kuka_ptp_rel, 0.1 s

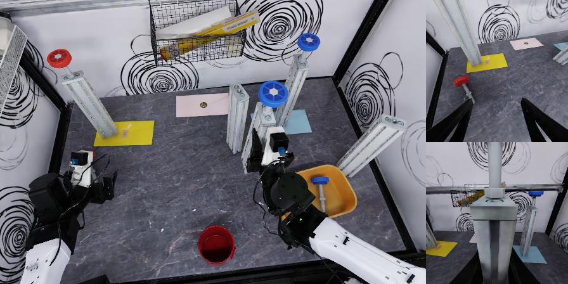R joints 42 73 39 39 34 -1, 357 -112 313, 99 13 7, 14 -99 -3, 30. L joints 16 58 30 -6 23 15, 320 335 166, 84 -15 -52, -17 -99 1, 81. Camera 15 4 865, 50 1 -87, -1 -100 -1

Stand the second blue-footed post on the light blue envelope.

R: PTP_REL {A1 -2.91, A2 0.82, A3 0.65, A4 0.43, A5 -2.33, A6 0.10}
R: GRIP(11.5)
L: PTP_REL {A1 -0.40, A2 1.77, A3 1.65, A4 -1.33, A5 -1.92, A6 -0.61}
L: GRIP(80.1)
